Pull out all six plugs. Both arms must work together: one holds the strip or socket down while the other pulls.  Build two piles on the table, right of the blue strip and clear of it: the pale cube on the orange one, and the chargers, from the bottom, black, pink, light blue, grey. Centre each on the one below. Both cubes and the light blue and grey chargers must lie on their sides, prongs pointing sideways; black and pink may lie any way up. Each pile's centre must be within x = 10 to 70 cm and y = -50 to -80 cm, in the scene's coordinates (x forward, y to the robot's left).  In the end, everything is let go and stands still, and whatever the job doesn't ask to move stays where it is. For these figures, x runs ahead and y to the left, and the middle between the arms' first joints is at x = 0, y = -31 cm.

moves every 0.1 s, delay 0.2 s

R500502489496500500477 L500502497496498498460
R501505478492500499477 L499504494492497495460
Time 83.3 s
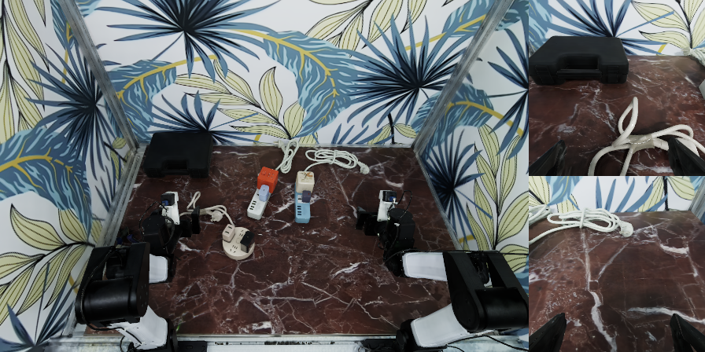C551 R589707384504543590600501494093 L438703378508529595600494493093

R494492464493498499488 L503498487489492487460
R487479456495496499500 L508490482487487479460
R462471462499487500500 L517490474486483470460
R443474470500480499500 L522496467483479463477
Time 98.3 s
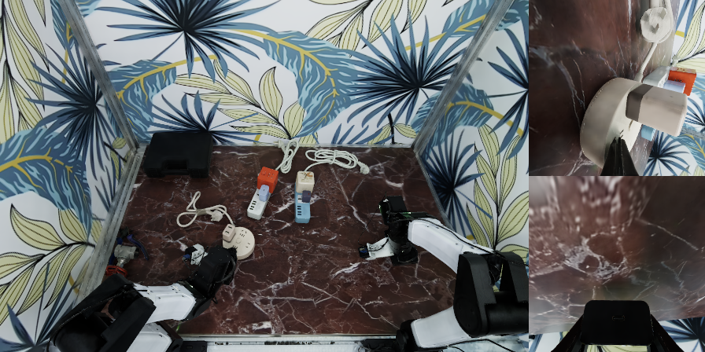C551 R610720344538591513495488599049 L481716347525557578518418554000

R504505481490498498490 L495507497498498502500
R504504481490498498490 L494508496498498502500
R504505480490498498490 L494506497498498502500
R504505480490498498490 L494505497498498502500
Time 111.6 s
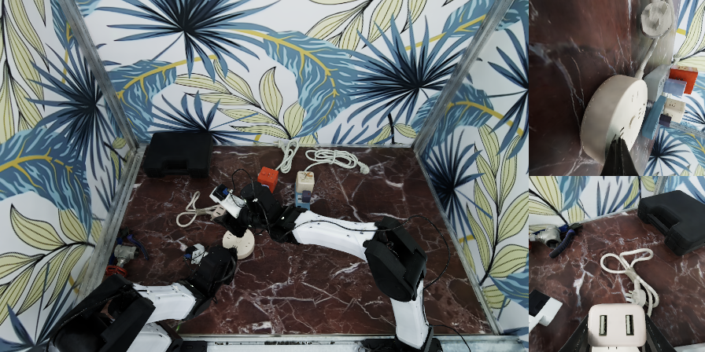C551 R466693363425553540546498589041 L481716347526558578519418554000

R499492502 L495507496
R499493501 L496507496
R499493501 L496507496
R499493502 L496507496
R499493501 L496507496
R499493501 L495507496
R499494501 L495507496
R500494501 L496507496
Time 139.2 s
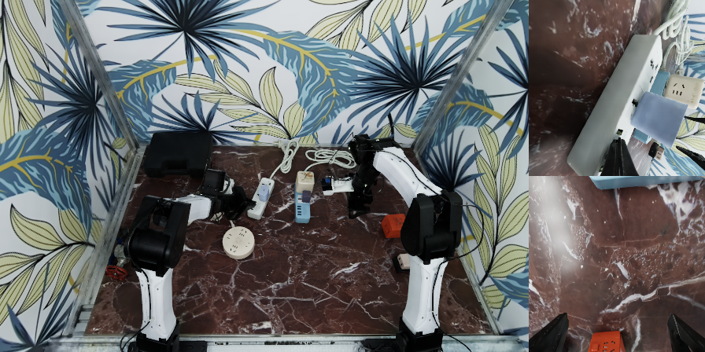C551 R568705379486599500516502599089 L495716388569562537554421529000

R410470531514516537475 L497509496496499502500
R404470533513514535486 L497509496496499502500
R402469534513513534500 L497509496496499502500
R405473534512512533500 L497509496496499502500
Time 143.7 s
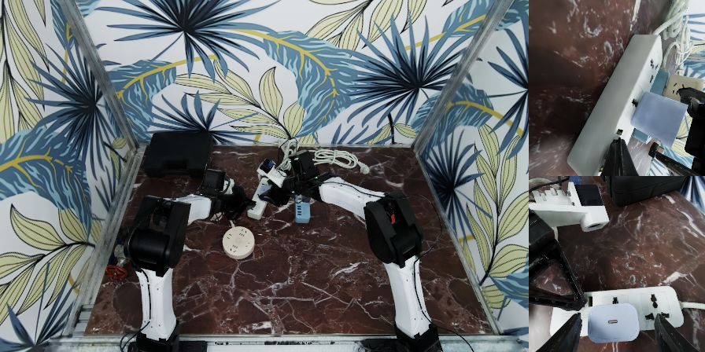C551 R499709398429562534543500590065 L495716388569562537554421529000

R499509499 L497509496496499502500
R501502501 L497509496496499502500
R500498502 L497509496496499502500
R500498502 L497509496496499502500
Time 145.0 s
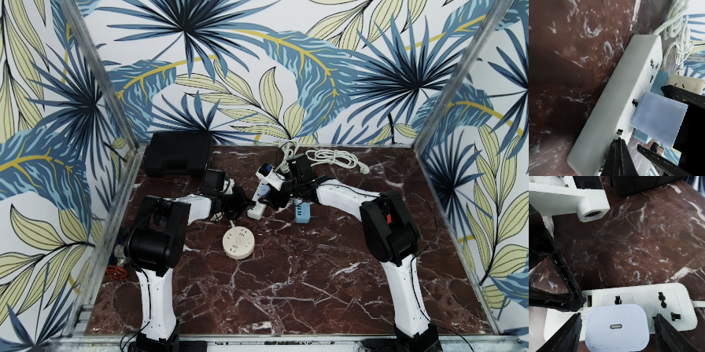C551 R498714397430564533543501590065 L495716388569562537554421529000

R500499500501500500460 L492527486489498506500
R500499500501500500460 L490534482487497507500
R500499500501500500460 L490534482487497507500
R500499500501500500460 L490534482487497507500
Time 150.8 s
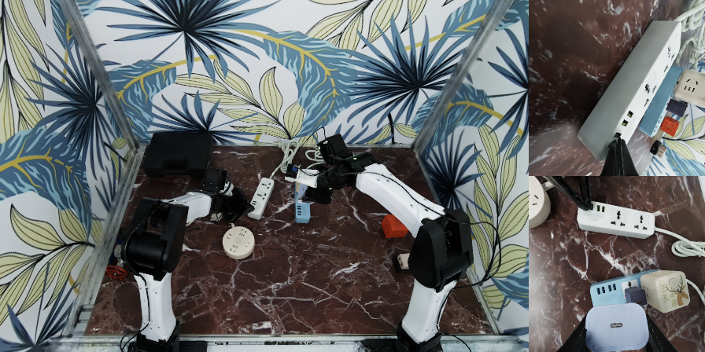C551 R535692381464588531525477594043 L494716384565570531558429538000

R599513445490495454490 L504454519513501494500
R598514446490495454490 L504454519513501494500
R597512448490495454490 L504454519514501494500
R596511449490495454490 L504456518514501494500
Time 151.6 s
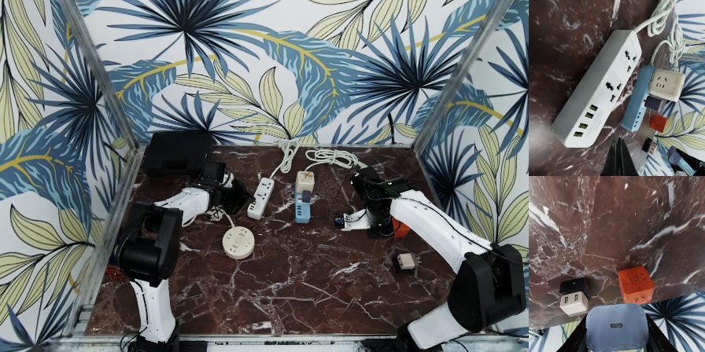C551 R594699351539589521499478597043 L495704388568563537556423530000

R548519472493498477490 L499503500
R532519479493498484490 L499505499
R522518483493499488490 L498505499
R515512485493499491490 L498506499
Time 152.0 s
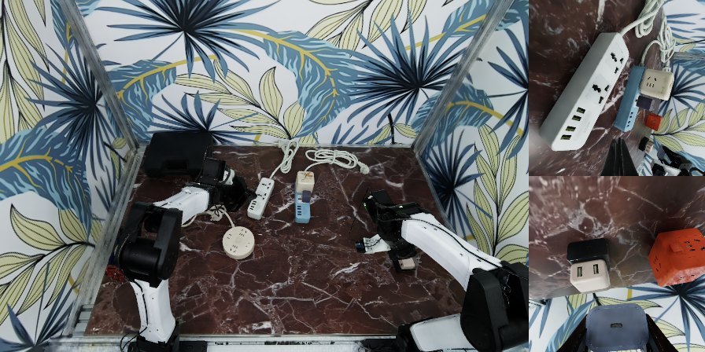C551 R609705342556581518495481598043 L496703388569562537555421529000

R513509485492499492490 L498506498
R512505485492499492490 L498506498
R512504484491500492490 L499506498
R511503484491500492490 L499506498
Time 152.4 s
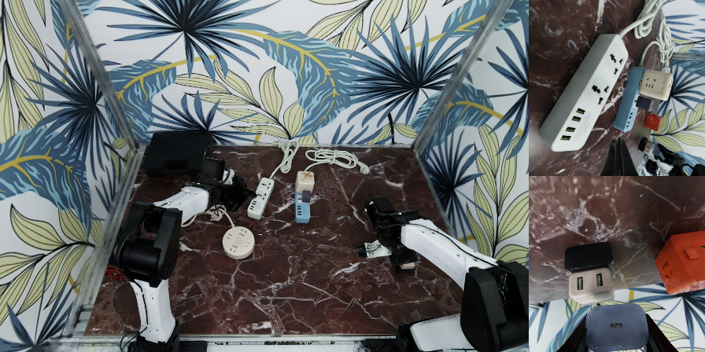C551 R610708343557580520494480598043 L496703389569561538554421529000

R511502483491500492490 L500505498
R511502483491500492490 L500504499
R511502483491500492490 L500503499
R510503485491500494490 L500503500
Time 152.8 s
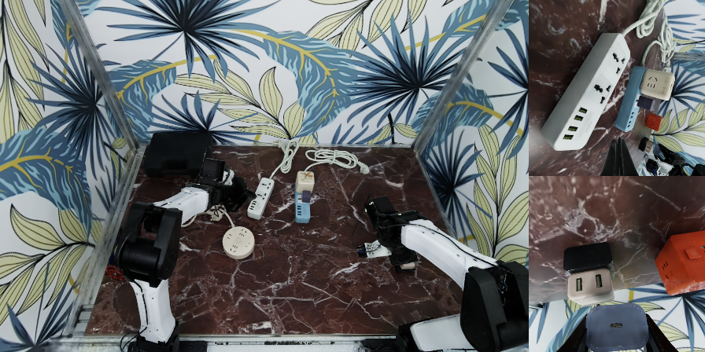C551 R610708343557579520494480598043 L496703388569562537555421529000

R507502488493500495490 L500503500
R505502492495500497490 L500503500
R502501496497499499490
hold
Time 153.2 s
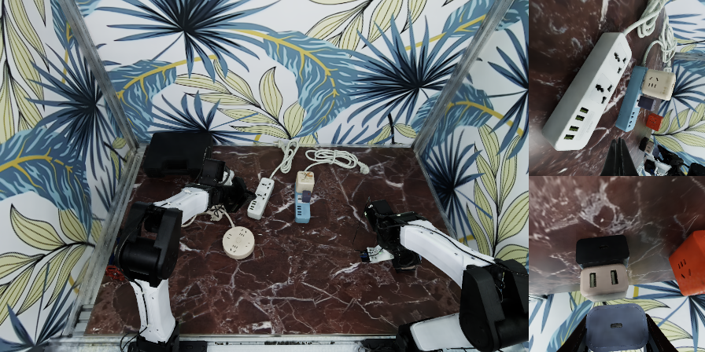C551 R613708339562577515493486599043 L496704388569562537555422529000

hold
hold
hold
R500501500
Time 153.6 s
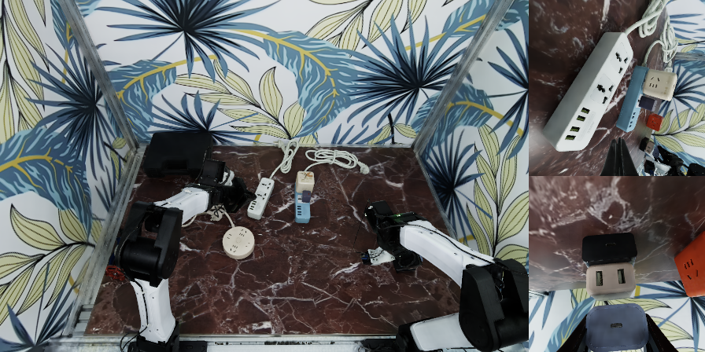C551 R613708338562577514492488599043 L495704388569562537555422530000

R500503500499500500490
R500504499498500500490
R499505500
R499506500497500500490
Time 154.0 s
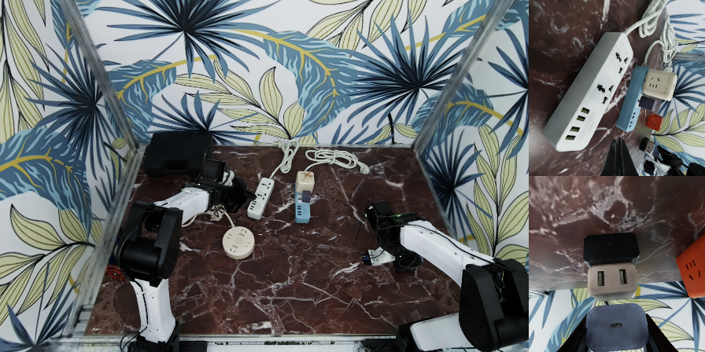C551 R613709338563577513492490599043 L495704388569562537555422530000

R499505500
R499504500
R499501501500500500523
R499501501500500500523
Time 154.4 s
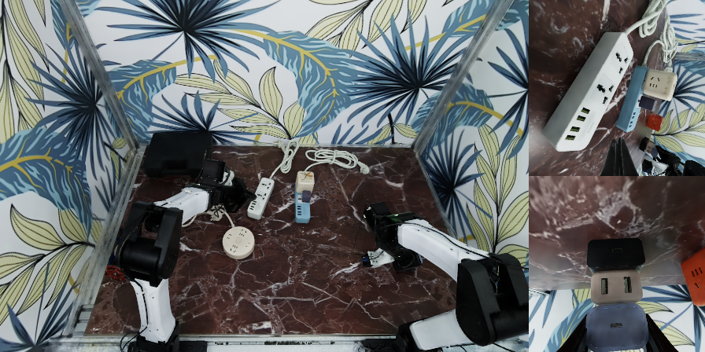C551 R614710337563577511492492599043 L495704388569562537555422530000

R499501501500500500521
hold
hold
hold
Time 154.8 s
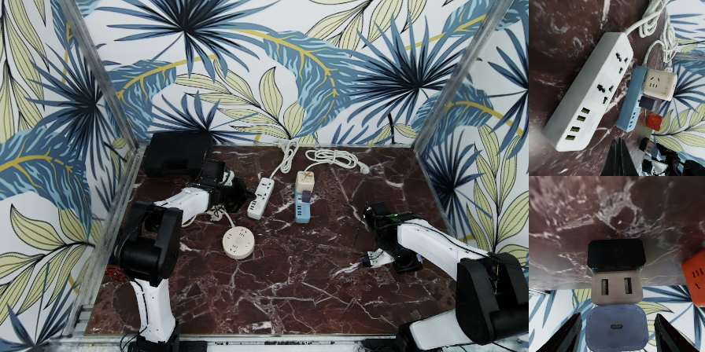C551 R614710337563577511492493599065 L495704388569562537555422530000

hold
R498494495499501500510 L509492506503496497500
R497488490497503500509 L518484512506493494500
R490475491499506502505 L539474512511489488500
R481463496502508504500 L560466508514488483500
R468463513511515512500 L573471502515489481500
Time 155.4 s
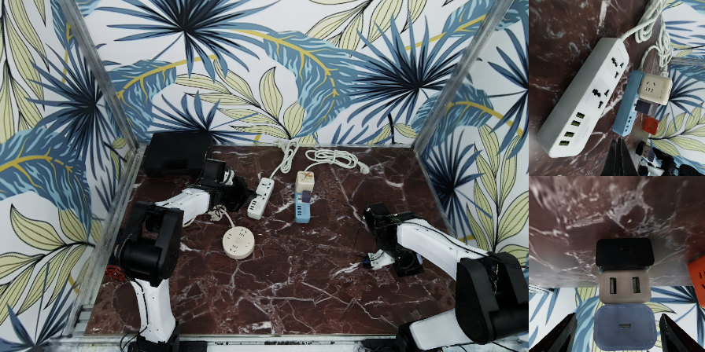C551 R614709336564576508493496600073 L498703390569560541551420531000

R459471522517521519500 L575473501516489479500
R452481533521528525500 L562492502513490483500
R447488539523531528500 L549512499509492487500
R444488545525534530500 L527518500505494493500
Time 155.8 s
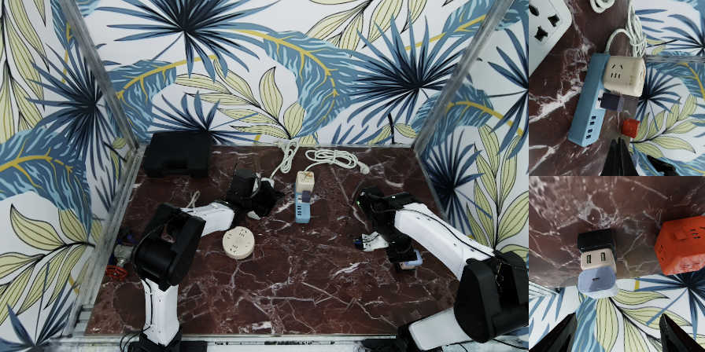C551 R602698345555582512509479597073 L525701386575542551535409523000

R442487548526535532500 L512515501503497496500
R442485550527534532500 L503501504503498497500
R442485552528534533500 L501494504503499498500
R441487555529533533508 L501493503503499498500
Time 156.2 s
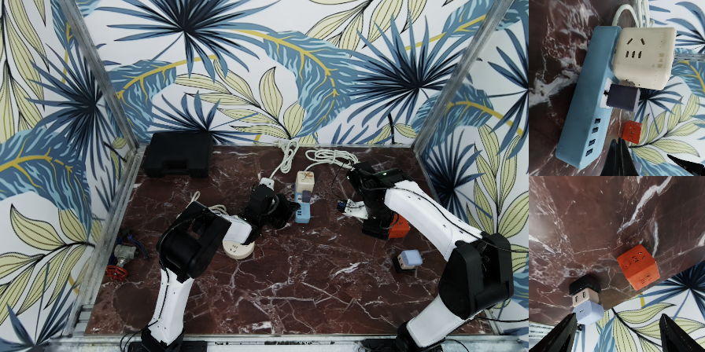C551 R586694360537591520545463582073 L532710384575540552532408524000

R440487559531534534508 L501494503
R439489562532534535505 L501494503
R439488565533534536500 L500495502
R440487566533534536500 L500496502
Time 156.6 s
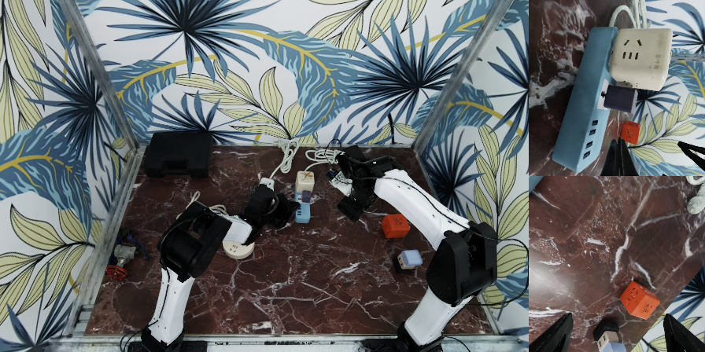C551 R571693374524591533572461557081 L532709384576539553531408523000

R440484566534534536500 L500497502
R441483565533532535500 L500498501
R443481563533530534500
R451490557529525528500
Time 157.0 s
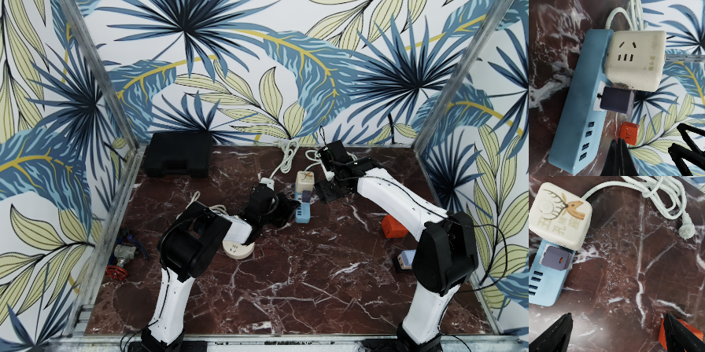C551 R555694391513585550594473522081 L532708385576537554530407522000

R458498549524520523500
R470503535517513516500
R479503524511507510500
R486493518510504508500
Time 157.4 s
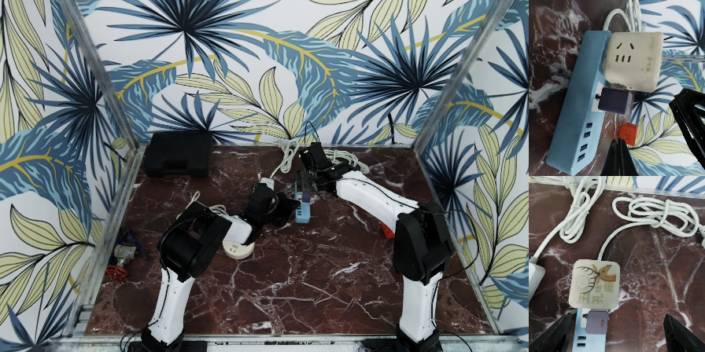C551 R540700404510576564599491496081 L532708385575537554530407521000

R490487515509503506500
R491486513508502506500
R491488511507502505500
R491488510506501505500
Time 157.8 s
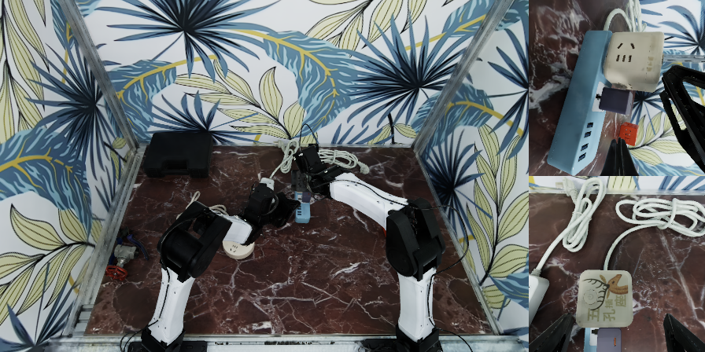C551 R539701406510575566600493493081 L532708385575537554530407522000

R492489510506501505500
R492490509506501504500
R494491507504501503500
R495494505503500502500
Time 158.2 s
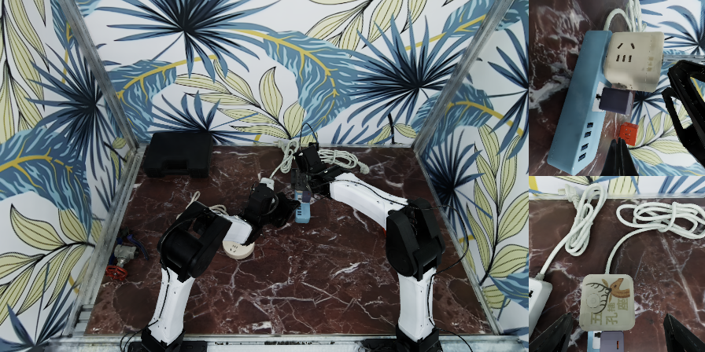C551 R538700408508573568600496492081 L532708385575537554530407522000

R498497503
hold
R501502499
R502502499
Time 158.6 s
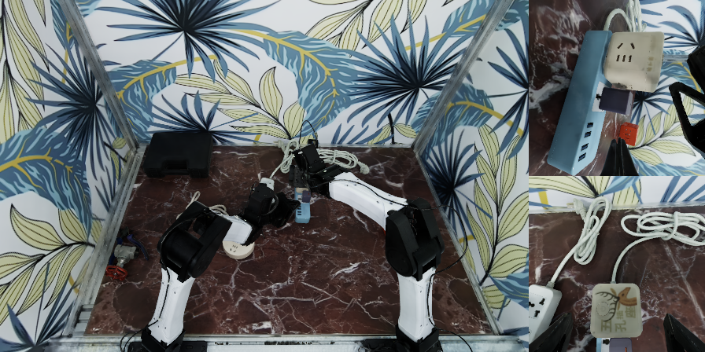C551 R536698410507571570600499491081 L532708385575537554530407522000

R502502498
R502502498
R502502498
R501502498
R501502498
R501502498
R502502498
R501505500 L502503500
R501508501 L504505501
R500514504499499501500 L507511503
R499522507 L509515505
R498527508 L510512506501499499500
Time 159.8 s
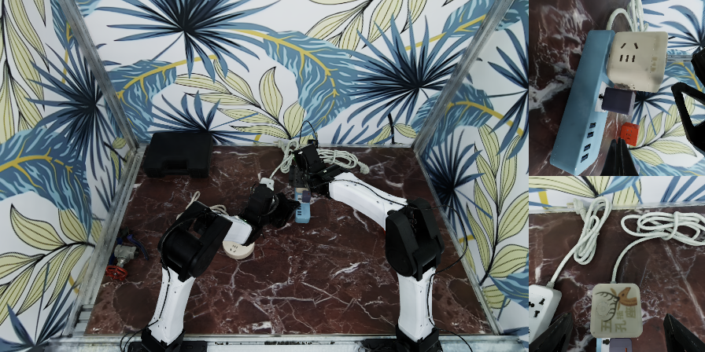C551 R536698410507571570600499491081 L532710385575538554531407522000

R499529508 L511505507502499498500
R499523507 L509501506502499498500
R498516506500498502500 L506506503500499500500
R497509506501498502500 L503509501
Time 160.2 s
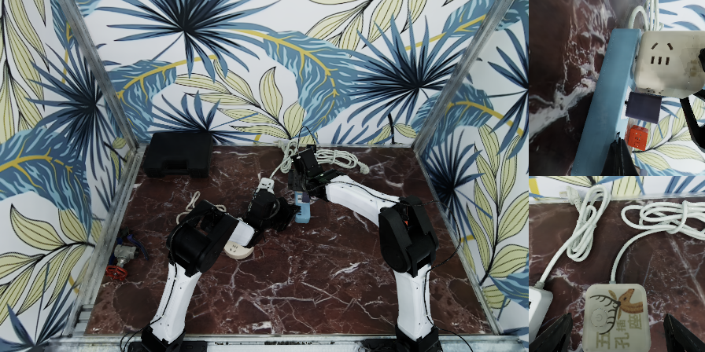C551 R537706411508572569600498491081 L533716385575540554531408524000

R497507505501498502500 L502511499497499502500
R498506503 L502511499497499503500
R498506502 L501511498497500503500
R499506501 L501511498497500503500
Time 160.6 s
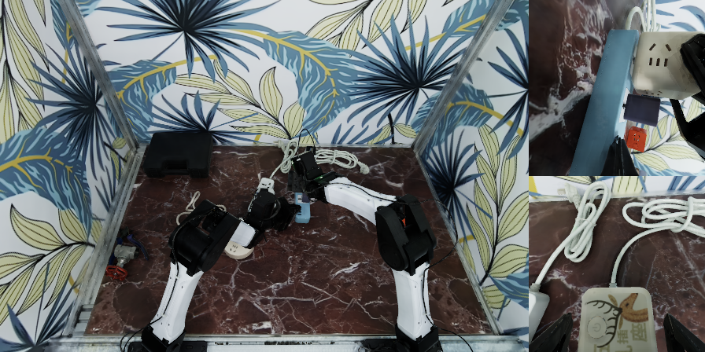C551 R536708412507571570600499491081 L534716386575538555530407523000

R499505502 L501511498497500503500
R499506501 L502511498497500503500
R499505501 L501511498497500503500
R499504500 L501511498497500503500
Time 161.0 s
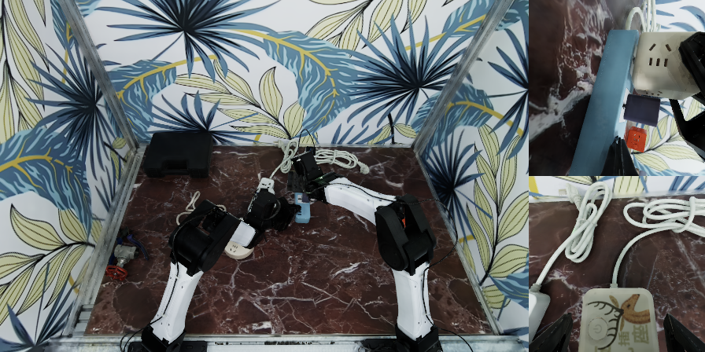C551 R536708412506571570600500492081 L534716386575538555530407523000

L500511497497500503500
L500511497497500503500
L499511497497500502500
L498510496497500502500
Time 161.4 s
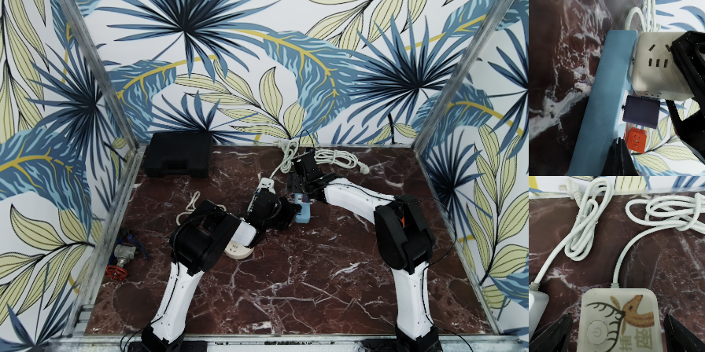C551 R536710412505572570600500493081 L534716386574538555530408523000

L498510496497500502500
L498510496497500502500
R501500500500500500460 L496516494495500503500
R501500500500500500460 L495522493494500505500
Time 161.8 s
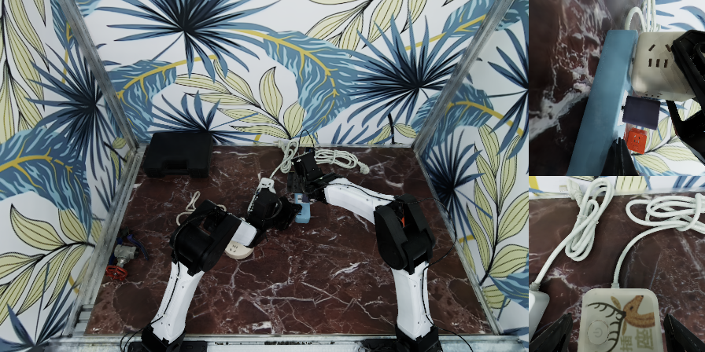C551 R536710412505572570600500493081 L535716386574538555530408523000

R501500500500500500460 L493528491492500506500
R500500500500500500460 L491536488489499508500
R500500500500500500460 L491536488489499508500
R501500500500500500460 L491536488490500508500
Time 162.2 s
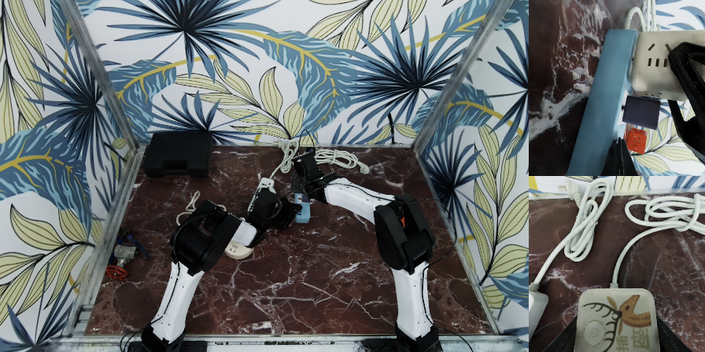C551 R536710412505571570600500493058 L535716386574538555530408523000

R501497501 L491535489490499508500
R501494502501500501490 L491535488489499508500
R500484505504500502490 L489540486488499509500
R499475508506501503490 L487545484486499510500
R498470509507501503490 L480564474480499515500
R498465511509501504490 L472583464474499520500
R498465511509501504490 L466599456469498524500
R498465511509501504490 L460614448464498527500
R498465511509501504490 L459614448464498528500
R498465511509501504490 L459616447463498528500
R498465511508501504490 L459615447463498528500
R498466511508501504490 L459615447463498528500
R497467510508501504490 L458615447463498528500
R497468509508501503490 L458616447463498528500
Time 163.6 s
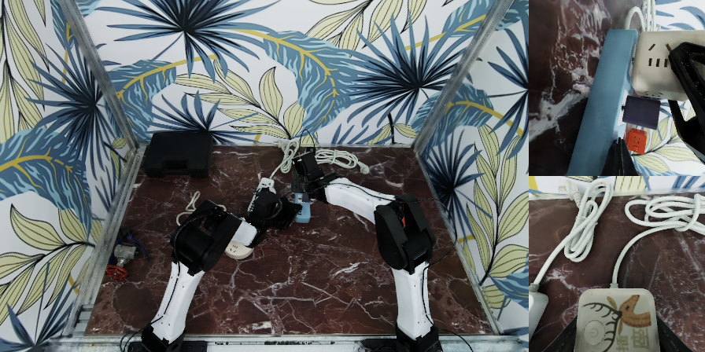C551 R536709412505572570600500493058 L535716386574538555530407523000

R497466510509501503490 L458615446463498528500
R497465511510502504490 L458616446463498528500
R497471511509502503490 L458615445463498528500
R500500503502501500490 L458615445463498528500
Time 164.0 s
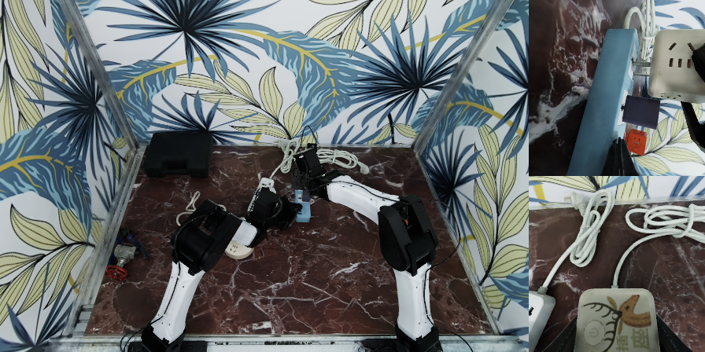C551 R535695416501564577600506493058 L535716387574538556530407523000

R502529496494501496490 L460609448465499526500
R502540494490500495490 L463602451467499525500
R502540494490500494490 L475568467478499516500
R501539494490500495490 L487534483488500508500
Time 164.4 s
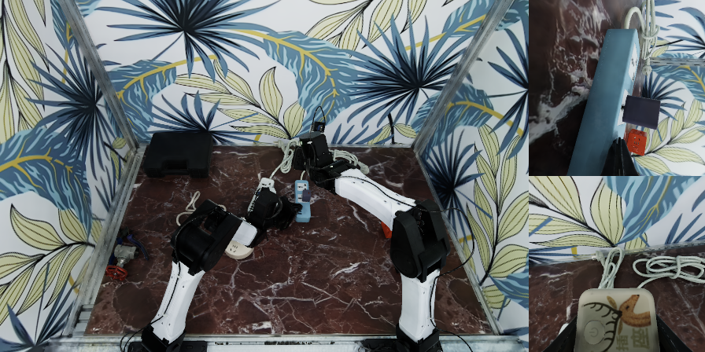C551 R534681420499553585599513492058 L535716387574538556530407523000

R501541493490500494490 L493520490493500505500
R501544492489500494490 L498505497498501501500
R501545492489500494490 L498508496497501502500
R501545492489499494490 L498508496497501502500
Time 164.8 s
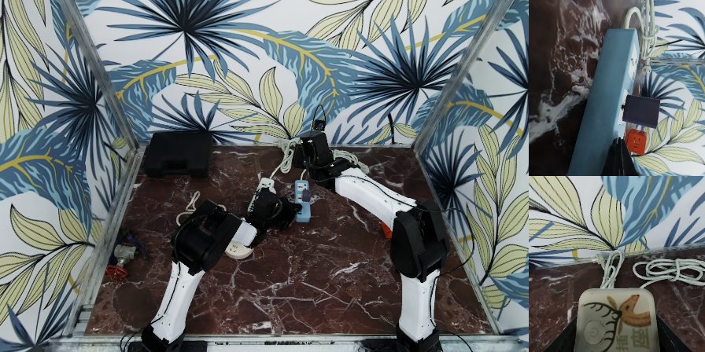C551 R534679421500552585599514492058 L535716387574537556530407522000

R500545492489499495490 L498508496497501502500
R500545492488499495490 L498508496497501502500
R500544492489499495490 L498508496497501502500
R500543492489499495490 L498508496497501502500
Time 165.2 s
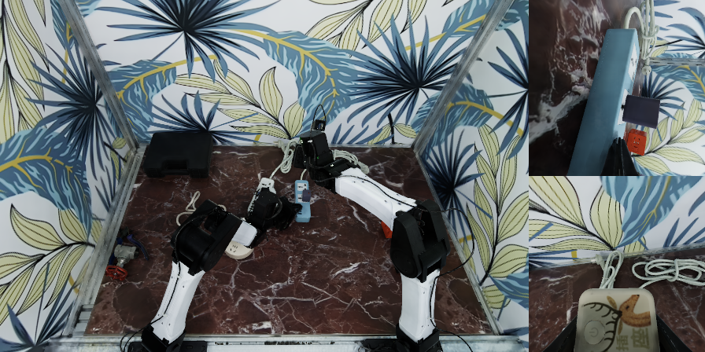C551 R534679421500552585599513492058 L535716387574537556530407522000

R500540494490499496490 L498508496497501502500
R500533495492499497490 L498508496497500502500
R500520496495499498490 L497508497497500502500
R499505498 L497508497497500502500
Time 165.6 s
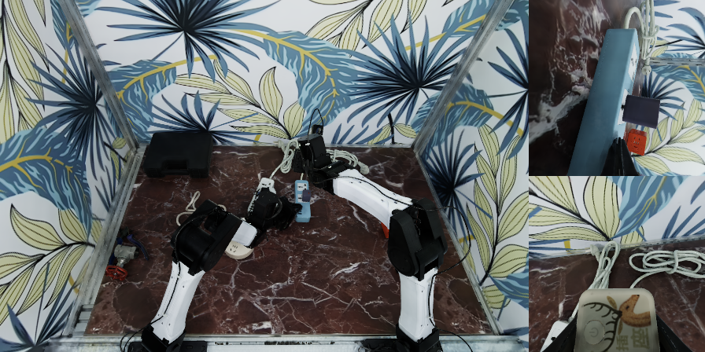C551 R535687419502558582599509491058 L535716387574537556530407522000

R498495501 L497508497497500502500
R498494502 L497508497497500502500
R499494502 L497508497497500502500
R499494502 L497508497497500502500
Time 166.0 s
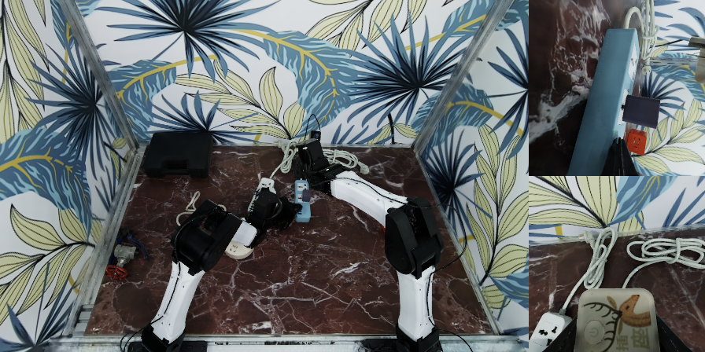C551 R535692418503561579599507491058 L535716387574537556530407522000

R499494502 L497508497497500502500
R499494502 L497508497497500502500
R499494502 L498508497497500502500
R499494501 L497508497497500502500
R499495501 L497508497497500502500
R500495501 L497508497497500502500
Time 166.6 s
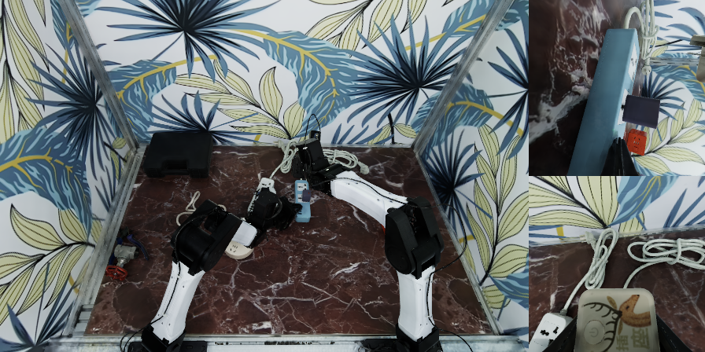C551 R535692418502561579599507492058 L535716387574537556530407522000

R500496501 L497508497497500502500
R505502492495495494490 L497508497497500502500
R510507484489489488490 L497508497497500502500
R524508472480481479490 L497508497497500502500
R537505463474475473490 L497508497497500502500
R548494459472472470490 L498508497497500502500
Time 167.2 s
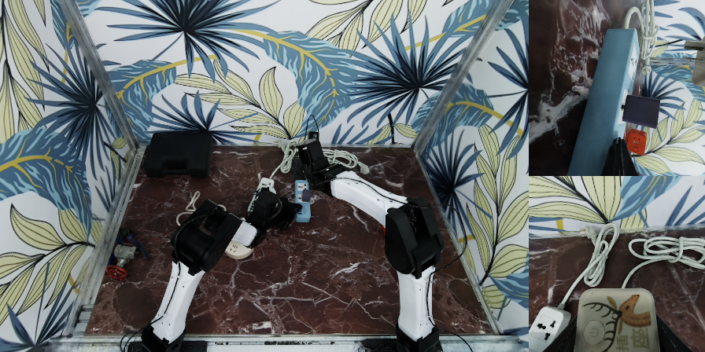C551 R535694416501565576600502497058 L535716387574537556530407522000

R550486458472470470490 L497508497497500502500
R549486456471469470490 L497508497497500502500
R548490454469469469490 L498508497497500502500
R549495453468469468490 L498508497497500502500
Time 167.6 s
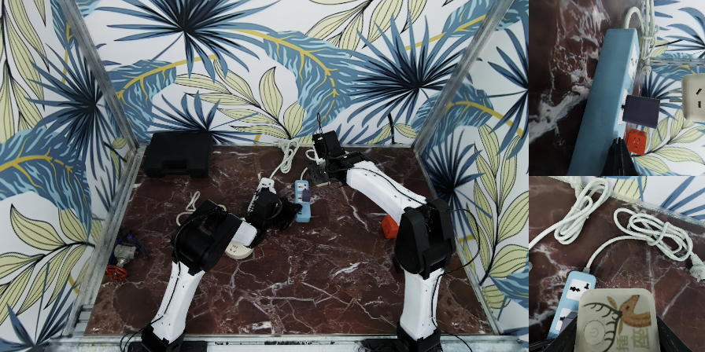C551 R551693407506581558594476525058 L535716387574537556530407522000

R550497453468469468490 L498508497497500502500
R552505455467470467490 L497508497497500502500
R554511457466470465490 L497508497497500502500
R555517459466471463490 L497508497497500502500
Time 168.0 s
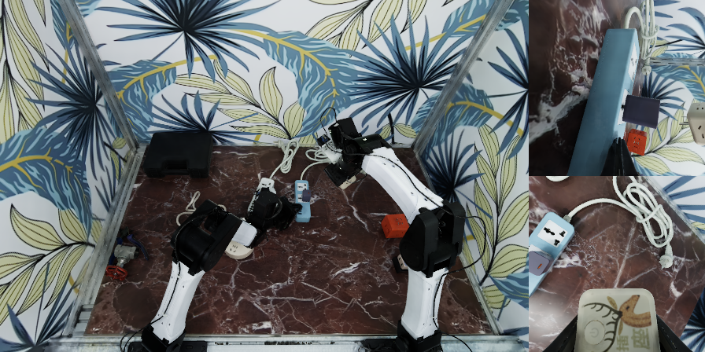C551 R564687399513589545577463552058 L535716387574537556530407522000

R556520461465471462490 L497508497497500502500
R556520462465471462490 L497508497497500502500
R556519462465472463490 L498508497497500502500
R556520462465473463490 L498508497497500502500
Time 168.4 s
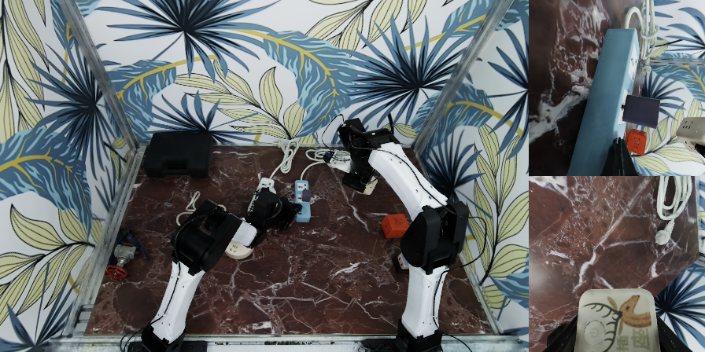C551 R579688390531590530547458577058 L535716387574537556530407522000

R556516462465473463490 L497508497497500502500
R552513464469475466490 L497508497497500502500
R549509467473478470490 L497508497497500502500
R542509470480483477490 L497508497497500502500
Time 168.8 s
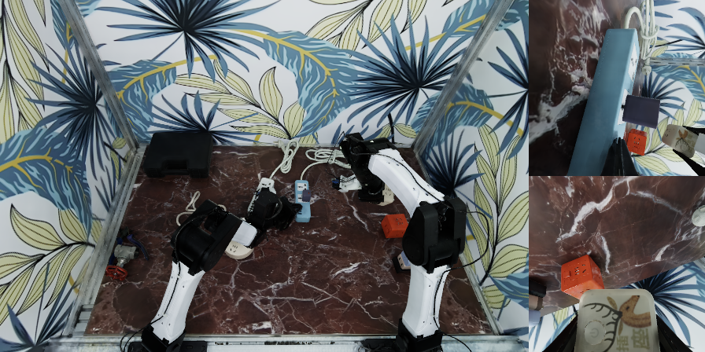C551 R596696381555582516510475596058 L535716387574537556530407522000

R537510473485488482490 L497508497497500502500
R527511477489493487490 L497508497497500502500
R520511480490496491490 L498508497497500502500
R513506483491497493490 L497508497497500502500
